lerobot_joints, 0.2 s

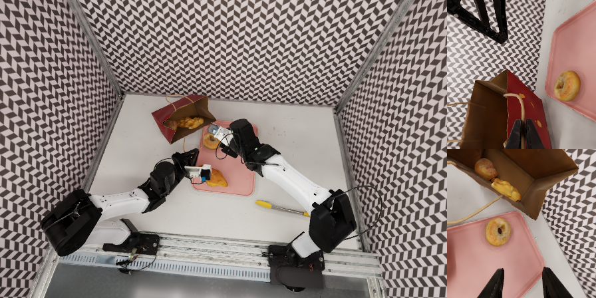R joints 41 89 71 -16 7 -37, 371 -19 229, 70 43 -57, 72 -44 54, 40. L joints -40 73 21 44 -13 76, 315 92 184, 88 -44 -15, -23 -13 -96, 3. Camera -130 -41 975, 51 3 -86, 8 -100 1
{"right_j1.pos": 40.6, "right_j2.pos": 89.1, "right_j3.pos": 70.7, "right_j4.pos": -15.6, "right_j5.pos": 6.8, "right_j6.pos": -36.6, "right_grip.pos": 43, "left_j1.pos": -39.9, "left_j2.pos": 73.2, "left_j3.pos": 20.7, "left_j4.pos": 44.4, "left_j5.pos": -13.0, "left_j6.pos": 75.7, "left_grip.pos": 3}

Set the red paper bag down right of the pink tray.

{"right_j1.pos": 34.2, "right_j2.pos": 83.2, "right_j3.pos": 69.1, "right_j4.pos": -10.4, "right_j5.pos": -7.1, "right_j6.pos": -39.0, "right_grip.pos": 43, "left_j1.pos": -31.2, "left_j2.pos": 67.8, "left_j3.pos": 33.4, "left_j4.pos": 18.4, "left_j5.pos": -0.7, "left_j6.pos": 69.3, "left_grip.pos": 1}
